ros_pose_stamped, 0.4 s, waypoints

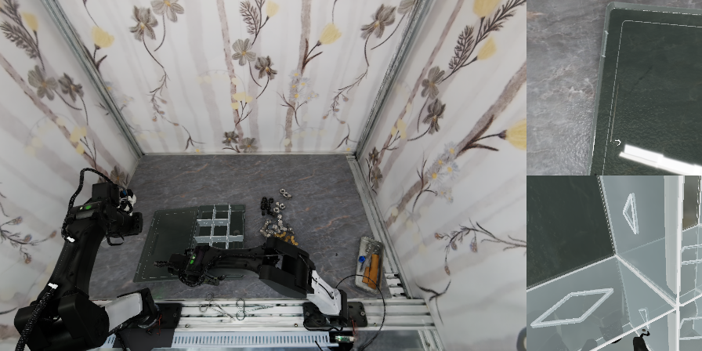R 154 89 45, 42 -5 -91, 89 -17 42, 20. L 238 365 162, 32 5 -95, 16 -99 0, 20. Camera -130 -74 887, 64 0 -77, -1 -100 0
right_pose: {position: {x: 0.1537, y: 0.0894, z: 0.0447}, orientation: {x: 0.751, y: 0.624, z: 0.149, w: 0.157}}
right_gripper: {position: 0.0200}
left_pose: {position: {x: 0.2384, y: 0.3651, z: 0.1620}, orientation: {x: -0.983, y: -0.079, z: -0.164, w: 0.013}}
left_gripper: {position: 0.0200}

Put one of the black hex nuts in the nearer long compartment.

right_pose: {position: {x: 0.1609, y: 0.0813, z: 0.1069}, orientation: {x: 0.752, y: 0.623, z: 0.149, w: 0.153}}
right_gripper: {position: 0.0197}
left_pose: {position: {x: 0.2384, y: 0.3652, z: 0.1625}, orientation: {x: -0.984, y: -0.076, z: -0.158, w: 0.014}}
left_gripper: {position: 0.0199}
